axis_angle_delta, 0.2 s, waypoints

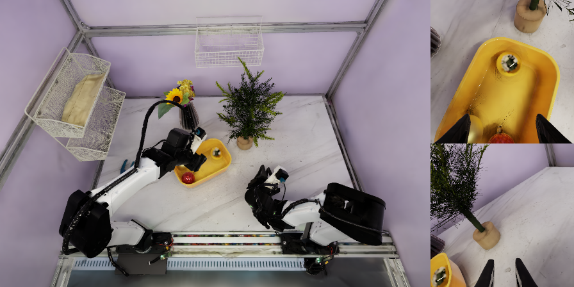R 249 -155 116, 97 -19 -14, -23 -86 -45, 21. L 303 107 139, 49 -40 -77, -63 -77 0, 65. Camera -128 16 908, 53 2 -85, 0 -100 -3

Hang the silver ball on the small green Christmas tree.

right position: -0.5 2.2 0.5; rotation: 0.96 -0.22 0.18 9.3; gripper: 2.0
left position: -1.0 -0.6 0.2; rotation: 0.75 0.44 -0.49 5.4; gripper: 6.5
